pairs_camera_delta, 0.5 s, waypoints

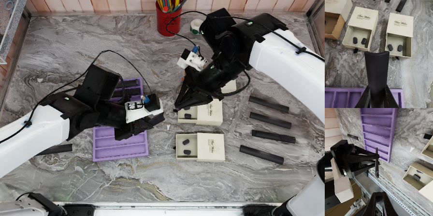R 45 -11 562, -64 54 55, 73 21 65, 11. L -41 42 626, 70 21 68, 14 89 -43, 20. Camera 693, -1 -40 -92

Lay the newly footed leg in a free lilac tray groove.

R: position x=-10 y=+6 z=+5 rotation rx=+0.7 ry=-0.5 rz=+0.3 grip=-11 | L: position x=+11 y=-7 z=-12 rotation rx=+1.0 ry=+3.2 rz=-0.7 grip=-20
